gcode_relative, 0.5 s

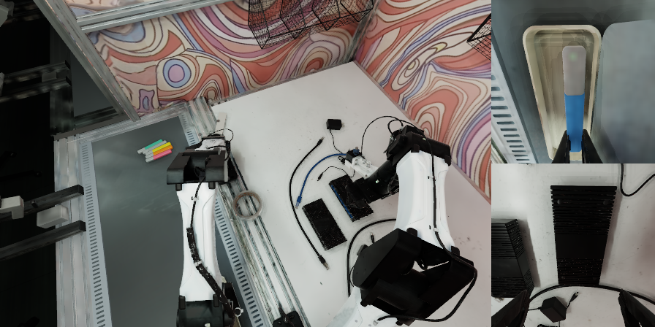R 331 -24 89, -2 -2 -100, 100 0 -2, 90. L -143 -111 26, 1 2 -100, -100 1 -1, 11. Camera -62 -102 710, 18 44 -88, 92 -38 0

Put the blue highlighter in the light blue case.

T1 G91 G1 X0.0 Y0.0 Z0.0 A0.0 B0.0 C0.0 S89.9
T2 G91 G1 X0.9 Y2.4 Z-0.8 A1.0 B-0.3 C-0.1 S6.3
